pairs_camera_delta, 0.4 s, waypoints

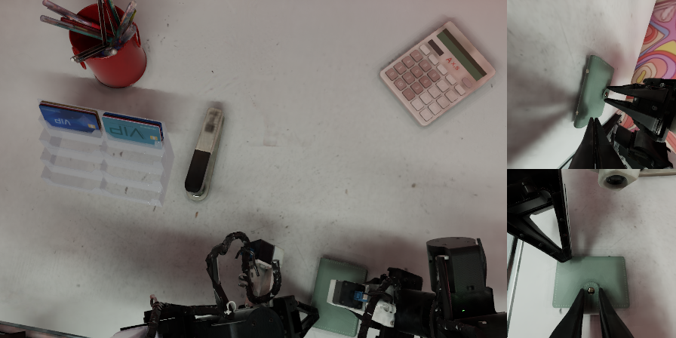R 148 194 759, -61 5 79, 24 -94 24, 21. L 83 212 746, 77 1 64, 61 -30 -73, 0. Camera 817, -1 -24 -97

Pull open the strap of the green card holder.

R: position x=+0 y=+0 z=+0 rotation rx=-0.1 ry=+0.3 rz=+0.5 grip=-21 | L: position x=+4 y=+1 z=-2 rotation rx=+0.2 ry=+0.5 rz=+0.2
